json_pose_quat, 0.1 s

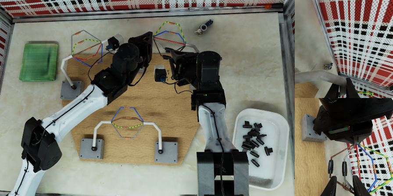R 476 -212 155, 73 56 -41, 59 -21 78, 25. L 555 -134 154, 86 -37 -35, 33 -11 94, 10. Camera 123 -238 942, 26 14 -95, 0 -99 -14
{"right": {"position": [0.476, -0.212, 0.155], "rotation": [0.099, 0.562, 0.622, 0.536], "gripper": 0.025}, "left": {"position": [0.555, -0.134, 0.154], "rotation": [0.482, 0.678, 0.462, 0.308], "gripper": 0.010}}

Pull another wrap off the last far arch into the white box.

{"right": {"position": [0.485, -0.207, 0.148], "rotation": [0.099, 0.561, 0.623, 0.536]}, "left": {"position": [0.555, -0.133, 0.157], "rotation": [0.483, 0.676, 0.462, 0.311], "gripper": 0.000}}
